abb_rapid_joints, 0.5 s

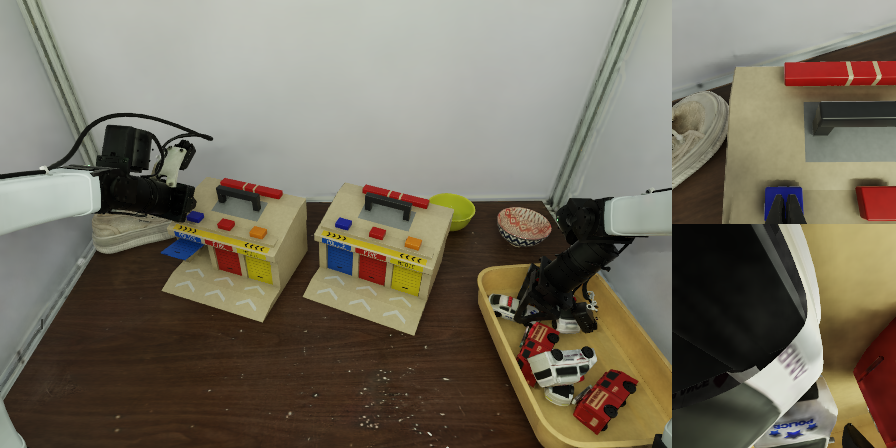R joints -3 113 72 -46 -26 115, 363 -349 31, 7 43 -90, -89 44 14, 58. L joints -9 105 79 -15 10 8, 507 289 173, 71 -28 -64, -37 -93 0, 0. Camera -177 16 669, 78 -1 -63, -1 -100 0
T_ROB_R: MoveAbsJ [-3.3,112.9,71.9,-46.1,-26.3,115.3], vmax, fine, tool0;
T_ROB_R: g_MoveTo 58.4;
T_ROB_L: MoveAbsJ [-9.2,104.9,79.3,-14.8,9.6,8.4], vmax, fine, tool0;
T_ROB_L: g_MoveTo 0.0;

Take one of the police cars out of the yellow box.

T_ROB_R: MoveAbsJ [2.1,115.5,78.4,-53.6,-14.2,113.5], vmax, fine, tool0;
T_ROB_R: g_MoveTo 59.1;
